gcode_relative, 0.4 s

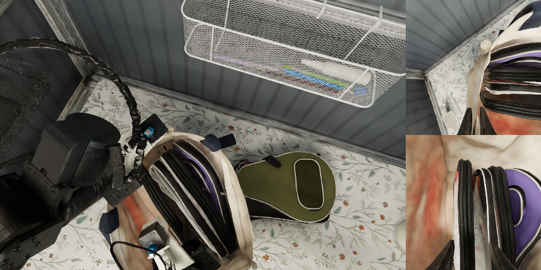R 339 67 249, 66 49 -57, 71 -65 26, 41. L 436 180 338, 65 -5 -76, -46 -82 -34, 8. Camera 322 24 779, 39 10 -92, 31 -95 3

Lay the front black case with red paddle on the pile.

T1 G91 G1 X0.4 Y-0.4 Z0.0 A0.0 B0.0 C0.0 S41.9
T2 G91 G1 X0.0 Y0.0 Z0.0 A0.0 B0.0 C0.0 S0.0
